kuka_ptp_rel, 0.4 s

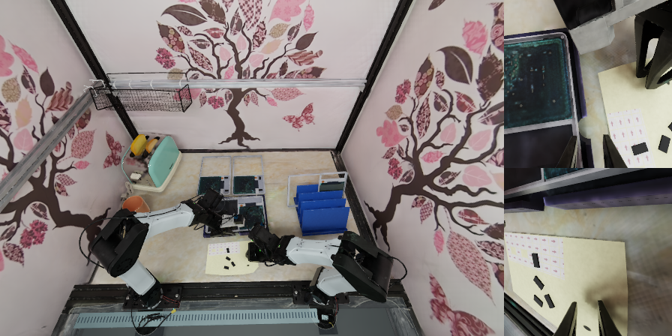R joints 56 78 26 -6 -9 57, 139 -48 20, 16 52 -84, 8 -86 -51, 19. L joints -37 97 52 -23 30 52, 227 22 56, -4 -60 -80, -99 10 -2, 23. Camera -127 -62 892, 64 0 -77, -2 -100 -1

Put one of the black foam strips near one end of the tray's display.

R: GRIP(18.1)
L: PTP_REL {A1 -3.65, A2 -9.84, A3 -9.64, A4 -0.72, A5 0.71, A6 -1.22}
L: GRIP(23.1)
